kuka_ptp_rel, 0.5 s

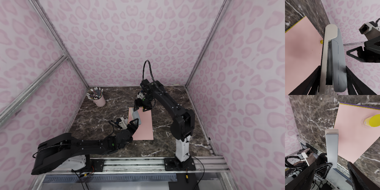R joints 28 114 114 -83 -28 16, 312 -40 194, -14 47 -87, 22 -84 -49, 73. L joints -68 88 31 37 -39 -86, 247 -12 136, 86 -43 -28, 12 -36 92, 54. Camera -47 -60 802, 64 0 -77, -1 -100 0

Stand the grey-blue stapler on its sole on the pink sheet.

R: GRIP(72.8)
L: PTP_REL {A1 0.15, A2 -0.09, A3 0.07, A4 -0.14, A5 0.16, A6 0.06}
L: GRIP(44.3)
